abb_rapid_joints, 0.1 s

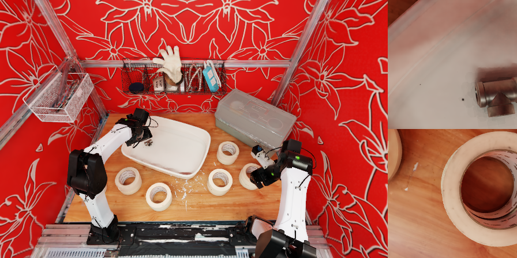R joints -24 62 65 -80 -16 -49, 195 -337 189, 32 16 -93, 46 -89 0, 87. L joints -14 107 89 -50 -21 -39, 435 249 133, 43 26 -87, 48 -88 -2, 81. Camera -133 -54 880, 65 0 -76, 0 -100 0
T_ROB_R: MoveAbsJ [-23.5,62.3,65.3,-79.6,-16.0,-49.2], vmax, fine, tool0;
T_ROB_R: g_MoveTo 86.6;
T_ROB_L: MoveAbsJ [-14.3,107.5,88.9,-49.5,-20.6,-39.1], vmax, fine, tool0;
T_ROB_L: g_MoveTo 80.8;

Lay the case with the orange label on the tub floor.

T_ROB_R: g_MoveTo 87.4;
T_ROB_L: MoveAbsJ [-7.4,89.5,68.8,-42.3,-12.4,-22.6], vmax, fine, tool0;
T_ROB_L: g_MoveTo 81.4;
